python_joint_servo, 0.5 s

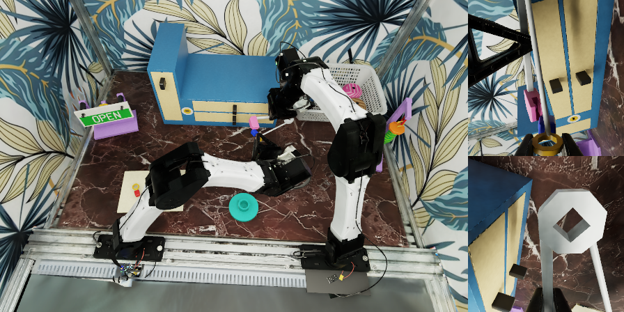R joints 21 118 113 -70 -11 95, 413 -111 148, 14 27 -95, -94 -27 -22, 6. L joints -70 125 87 -17 -83 48, 318 -66 146, 96 27 -12, -17 19 -97, 22. Camera -173 6 848, 52 0 -86, 4 -100 2
right.servo_j([0.368, 2.062, 1.973, -1.225, -0.191, 1.650])
right.gripper.move(0.006)
left.servo_j([-1.224, 2.181, 1.519, -0.296, -1.446, 0.842])
left.gripper.move(0.022)

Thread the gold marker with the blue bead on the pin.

right.servo_j([0.387, 2.062, 1.980, -1.269, -0.250, 1.661])
right.gripper.move(0.000)
left.servo_j([-1.206, 2.227, 1.579, -0.182, -1.399, 0.918])
left.gripper.move(0.000)
